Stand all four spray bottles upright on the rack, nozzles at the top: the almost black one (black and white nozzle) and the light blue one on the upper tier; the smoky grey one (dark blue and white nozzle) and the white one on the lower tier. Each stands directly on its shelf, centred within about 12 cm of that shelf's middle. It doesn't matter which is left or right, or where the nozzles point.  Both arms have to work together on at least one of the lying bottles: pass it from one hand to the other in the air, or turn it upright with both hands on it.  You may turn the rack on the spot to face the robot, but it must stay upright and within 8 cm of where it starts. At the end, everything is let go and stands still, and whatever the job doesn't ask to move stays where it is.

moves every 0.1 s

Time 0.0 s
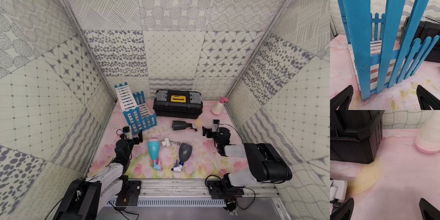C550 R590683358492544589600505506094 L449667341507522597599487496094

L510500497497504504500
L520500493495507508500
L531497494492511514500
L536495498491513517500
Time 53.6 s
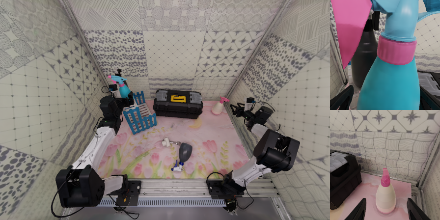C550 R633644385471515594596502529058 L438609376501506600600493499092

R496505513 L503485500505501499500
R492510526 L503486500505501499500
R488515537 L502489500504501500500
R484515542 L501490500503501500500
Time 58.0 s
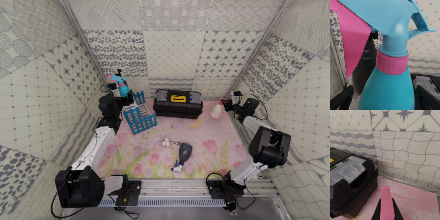C550 R611641393457521588590507542010 L438605375502502600600493498092

R468475470504488498500 L500488478
R467476471504487498500 L500488474
R465479470503487499500 L499493472
R460482465502485499500 L499495468
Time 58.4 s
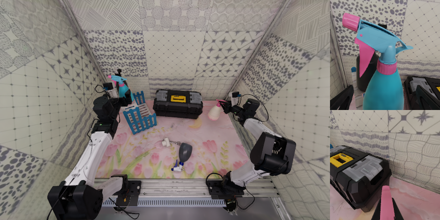C550 R603637385449522583586507551010 L439598368502499600600493498092

R466482470503487499500 L498498473
R464480472504487499500 L507508475497502500500
R462481472504487500500 L516520478495505500500
R456483469503485500500 L524526476495507501500
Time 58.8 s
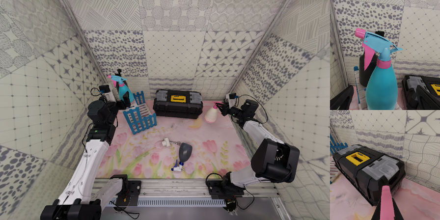C550 R593635378441522578580507559010 L440596360504498600600493496092

R464483474503487500500 L521521481496506501500
R465481476504487500500 L525520483497507501500
R463483476504487500500 L528523487498508502500
R456483474503485500500 L534530487497510502500
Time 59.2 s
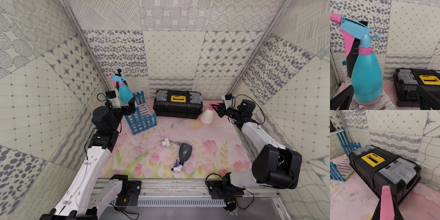C550 R582632372433521571573508567010 L450601355513501599599493487092

R463484477504487500500 L525524490499507502500
R463482479504487500500 L524519489501507502500
R462483479504487500500 L526516488503508502500
R456482478504485500500 L532519486503509503500
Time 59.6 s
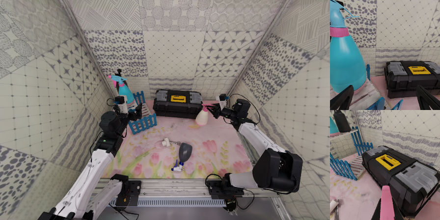C550 R570630368425521563565508575010 L459609352523503597597493477092

R464482481505487500500 L524515489503507503500
R465479482505488501500 L523515489503506503500
R463477483506488501500 L524516489503506503500
R456473482506486501500 L530520486503509503500
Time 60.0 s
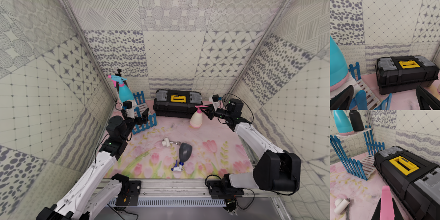C550 R558630364418521553556509583010 L469614349533504594594494467092

R466473485507489501500 L522516489503506503500
R468471487507490501500 L520517490503506502500
R466473487506490502500 L523517490503507502500
R459471486506488502500 L529522488503508502500
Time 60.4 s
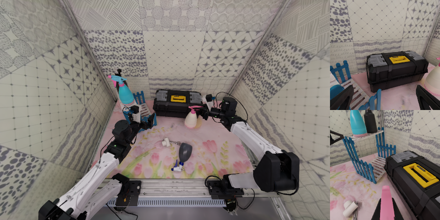C550 R549627360413520545547507588010 L476619346540504591591495460092

R467475489505490502500 L522519491502506502500
R469478491504491502500 L521522492502506503500
R467483492503491501500 L522523492502506503500
R460484491502490501500 L528528490502508503500
